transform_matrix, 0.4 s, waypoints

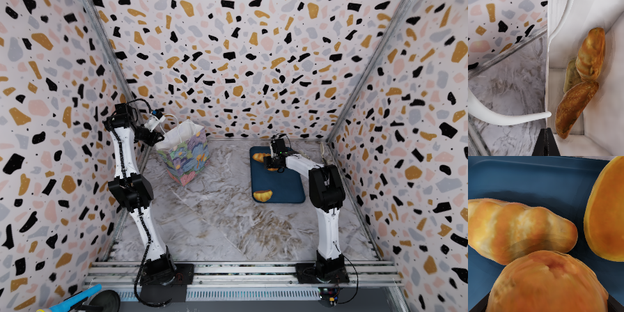R 531 -173 39, 55 4 -84, 8 -100 0, 76. L 502 377 260, 52 -43 -73, -60 -80 4, 2. Camera -133 64 896, 64 -2 -77, -1 -100 2
right matrix: 0.834 0.079 0.546 0.531 0.067 -0.997 0.042 -0.173 0.547 0.001 -0.837 0.039; gripper: 0.076
left matrix: 0.603 -0.602 0.524 0.502 -0.421 -0.798 -0.432 0.377 0.678 0.040 -0.734 0.260; gripper: 0.002

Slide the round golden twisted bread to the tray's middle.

right matrix: 0.830 0.081 0.552 0.492 0.068 -0.997 0.045 -0.184 0.554 0.001 -0.832 0.068; gripper: 0.069
left matrix: 0.603 -0.602 0.523 0.503 -0.421 -0.797 -0.432 0.377 0.677 0.040 -0.734 0.260; gripper: 0.000
